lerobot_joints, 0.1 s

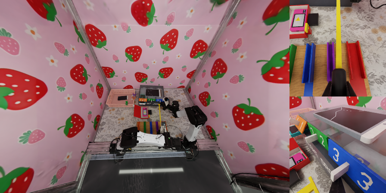R joints 13 110 40 53 -33 -7, 426 -118 98, 67 71 -23, 71 -70 -5, 0. L joints -92 112 87 -61 -46 -86, 108 -73 123, 73 -7 -68, -8 -100 1, 20. Camera -119 87 893, 63 -2 -77, -3 -100 0
{"right_j1.pos": 13.2, "right_j2.pos": 110.2, "right_j3.pos": 40.3, "right_j4.pos": 53.1, "right_j5.pos": -33.3, "right_j6.pos": -6.5, "right_grip.pos": 0, "left_j1.pos": -92.1, "left_j2.pos": 111.5, "left_j3.pos": 87.3, "left_j4.pos": -61.1, "left_j5.pos": -46.2, "left_j6.pos": -85.9, "left_grip.pos": 21}

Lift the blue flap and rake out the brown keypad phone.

{"right_j1.pos": 13.7, "right_j2.pos": 108.0, "right_j3.pos": 39.8, "right_j4.pos": 52.8, "right_j5.pos": -33.4, "right_j6.pos": -6.3, "right_grip.pos": 0, "left_j1.pos": -91.5, "left_j2.pos": 111.4, "left_j3.pos": 86.6, "left_j4.pos": -59.9, "left_j5.pos": -47.6, "left_j6.pos": -84.9, "left_grip.pos": 0}
